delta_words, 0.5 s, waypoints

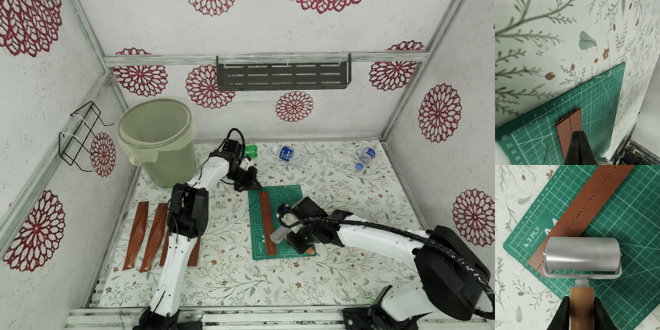R 135 818 355, -34 91 22, 73 10 67, 23. L 31 834 582, 69 72 0, 72 -69 -1, 0. Camera 878, -1 77 64, 100 2 0

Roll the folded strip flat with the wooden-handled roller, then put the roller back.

R left 8 up 29 near 40 tipaway 10 ccw 25 tipleft 14 close 23 L left 1 up 2 near 1 tipaway 0
